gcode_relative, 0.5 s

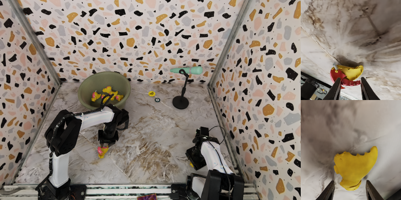R 130 -332 22, 0 1 -100, -91 -42 0, 49. L 223 141 41, -25 30 -92, 15 -93 -34, 31. Camera -161 -72 876, 65 -4 -76, -2 -100 3

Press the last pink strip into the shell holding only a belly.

T1 G91 G1 X-0.6 Y0.4 Z-0.6 A0.0 B0.0 C0.0 S50.3
T2 G91 G1 X0.1 Y-0.3 Z0.2 A0.1 B0.0 C0.1 S0.0
